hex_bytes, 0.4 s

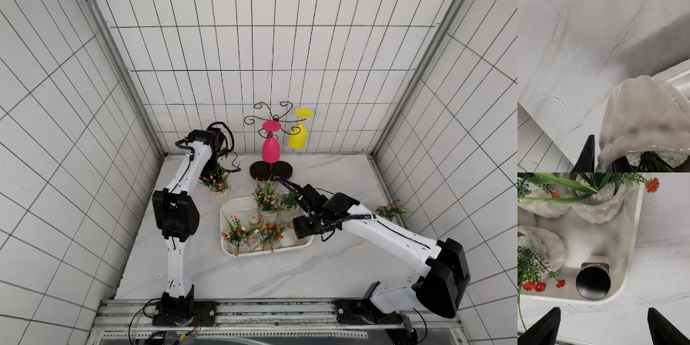R 174 731 357, -6 96 28, 97 -1 25, 78. L -193 706 536, -14 99 6, 90 16 -40, 12. Camera 882, 0 77 64, 100 0 0

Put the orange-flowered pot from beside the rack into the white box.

80080080080080080027D73FB228388047C3830EE0
